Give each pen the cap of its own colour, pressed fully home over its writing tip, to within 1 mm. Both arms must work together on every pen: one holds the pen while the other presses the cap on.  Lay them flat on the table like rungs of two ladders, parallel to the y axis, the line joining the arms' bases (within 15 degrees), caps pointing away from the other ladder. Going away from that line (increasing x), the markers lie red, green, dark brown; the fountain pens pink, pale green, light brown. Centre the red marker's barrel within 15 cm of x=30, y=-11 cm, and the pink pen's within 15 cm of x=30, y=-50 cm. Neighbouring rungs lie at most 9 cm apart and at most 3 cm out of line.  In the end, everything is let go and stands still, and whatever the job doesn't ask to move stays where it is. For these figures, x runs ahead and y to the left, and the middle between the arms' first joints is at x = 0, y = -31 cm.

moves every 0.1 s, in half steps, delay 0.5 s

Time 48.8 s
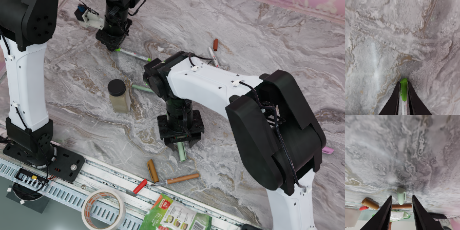C564 R506676313505596474599499517039 L453677393475596509539502592014

R503508493497500499483 L504432492494524502500
R502506496498500501485 L509418482486550504500
R501504497498500501472 L521424467480580506500
R503502498499500498479 L534432460475602505500
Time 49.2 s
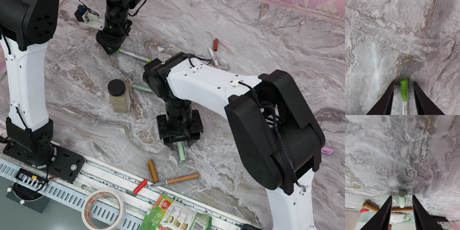C564 R505677313505597476599500517039 L453678393474596508538502593036

R502504499500500500486 L538448455472612505500
R502504499500500500486 L538458455470614506500
R502490499500500500486 L539462454471616503500
R502476499 L541462453471616503500
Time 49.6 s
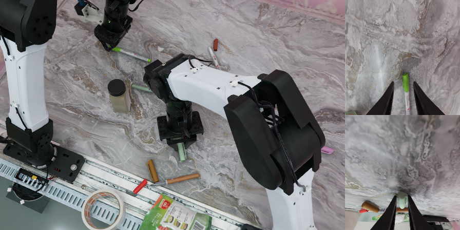C564 R505677313504597475599500516019 L454672391473596506548508588036

R502450499 L540466452471616503500
R502424499 L537470451469616504500
R505404518502512513490 L536474449469616504500
R513392534502526525490 L535474448466616503500
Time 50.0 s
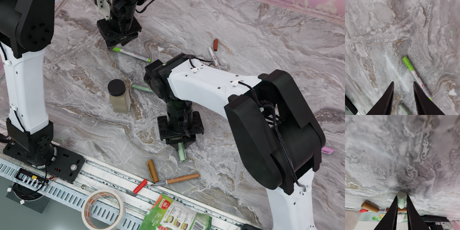C564 R505677313504597474599500516016 L459667385472596506584521551036

R536398568507546543490 L535474448468616502500
R551410594512560554490 L536474447468616502500
R560424611518568563490 L538474448468616502500
R562436617522568565490 L538476448468616502500
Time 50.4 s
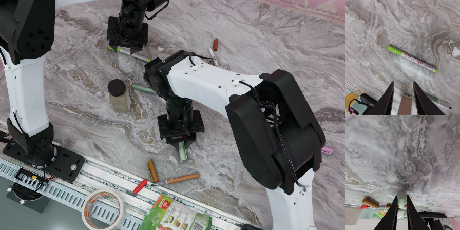C564 R506674313505596473599500516016 L465664378472596506596528495036

R559442620526564567490 L540476452468614502500
R558438625532562565490 L541476453468614500500
R555438617535556559490 L545478455468614500500
R553438611537550552490 L548482456467614498500
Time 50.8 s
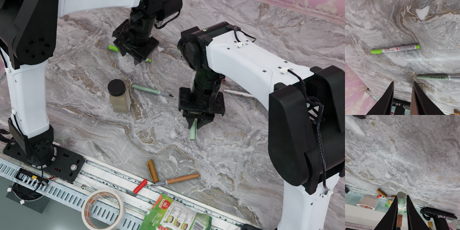C564 R515663324481595477598517489016 L470663370471596505576526441036

R537444584533534538490 L550490459472606497500
R524450561528522527490 L552502463473598496500
R504454538521510517490 L534526472482564498500
R492458524518504512490 L519546482488532496500
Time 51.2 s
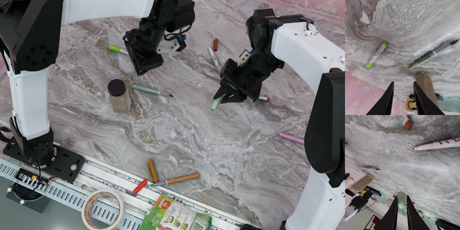C564 R529661339454588494581540458016 L475662364470595505538517409036

R487462516516500509490 L512540492492512496500
R486464512513498505490 L508528494494506494500
R488464511513496505490 L513512498496504493500
R488464511513496505490 L509506496496504493500
